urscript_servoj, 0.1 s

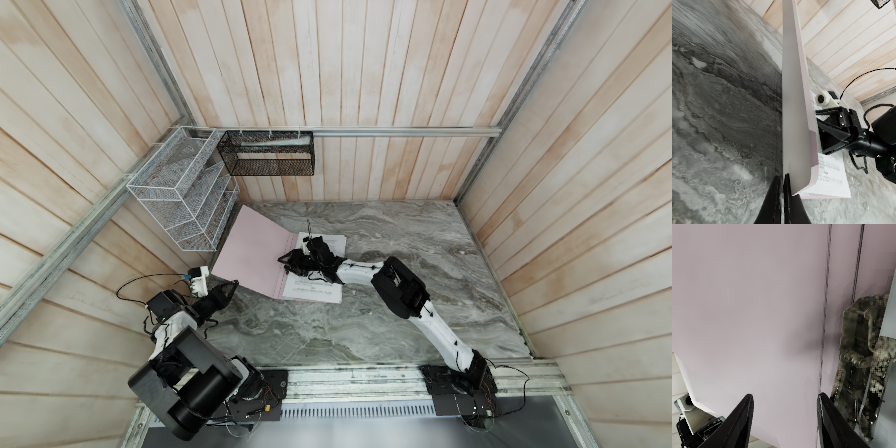R joints 50 147 103 23 -27 80, 377 253 49, 20 93 -32, -8 -31 -95, 47. L joints 52 74 32 -23 67 16, 265 389 117, 82 -43 -36, -7 -72 69, 4. Camera -50 62 802, 63 -1 -77, -2 -100 0
servoj([0.8706, 2.5725, 1.7976, 0.4020, -0.4715, 1.4035]) # right
rq_move(127) # right
servoj([0.9067, 1.2996, 0.5547, -0.3956, 1.1633, 0.2746]) # left
rq_move(244) # left

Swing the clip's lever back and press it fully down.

servoj([0.8749, 2.5712, 1.7526, 0.4608, -0.4689, 1.4065]) # right
rq_move(126) # right
rq_move(255) # left
